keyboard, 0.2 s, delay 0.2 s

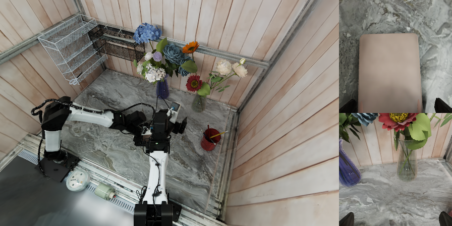R 40 618 428, 44 33 84, 88 6 -48, 94. L -118 832 402, 54 84 -5, -7 -1 -100, 88. Camera 860, 1 82 58, 100 -1 0

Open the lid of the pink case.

L> x1
